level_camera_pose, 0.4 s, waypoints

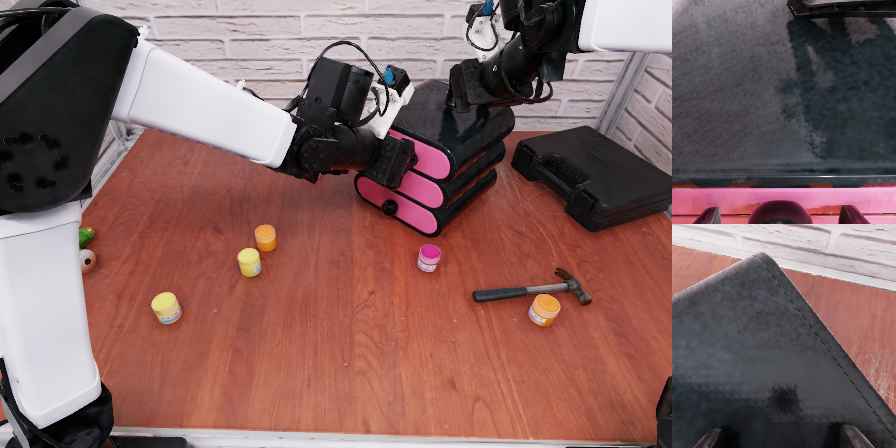R 216 302 624, -17 71 69, 97 0 24, 56. L 90 351 543, 61 48 64, 72 0 -69, 58. Camera 502, -1 68 73, 100 1 0
R554575406483571569597500524056 L523588386561548564572500431058

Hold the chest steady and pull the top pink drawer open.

R555581403486576563597500523056 L523588386561547564572500431038
